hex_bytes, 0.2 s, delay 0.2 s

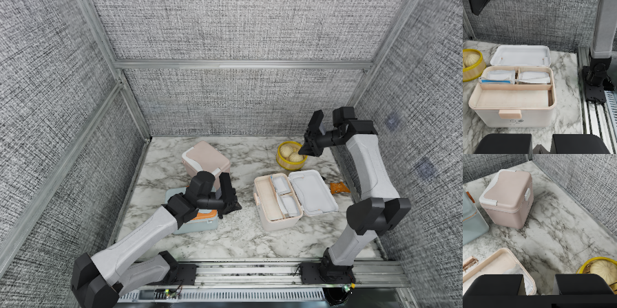R 285 614 509, -68 63 36, 49 4 87, 5. L 27 682 301, 89 43 16, 18 -2 -98, 0. Camera 900, 0 77 63, 100 0 0

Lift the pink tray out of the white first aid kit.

76E72D89C8C374F72AE37800800800800800800FFF
